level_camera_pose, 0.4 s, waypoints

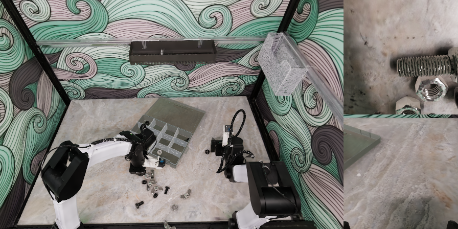R 233 805 522, 0 44 90, 100 -1 0, 93. L -153 856 397, 2 100 3, -4 3 -100, 47. Camera 881, -1 76 65, 100 2 0
R558701381500544590600499500093 L462714349502600503496503400047

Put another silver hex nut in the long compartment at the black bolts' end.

L461716349500600500494500400043
